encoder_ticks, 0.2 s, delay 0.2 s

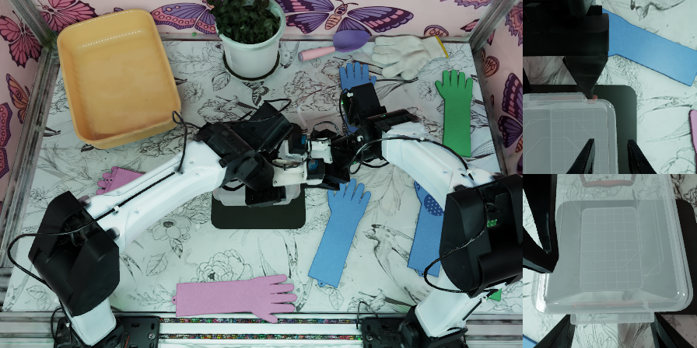R joints 17 108 73 -42 -38 -70, 334 -93 85, -1 65 -76, 100 3 1, 69. L joints -45 110 88 -49 18 41, 271 -38 116, -1 -44 -90, -100 -2 1, 32. Camera 5 5 864, 38 0 -93, 0 -100 1
2245,3272,2875,1571,1618,1252,69,1541,3297,3046,1485,2254,2518,32

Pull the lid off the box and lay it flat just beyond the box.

2245,3272,2875,1571,1618,1252,56,1541,3302,3018,1525,2248,2514,32
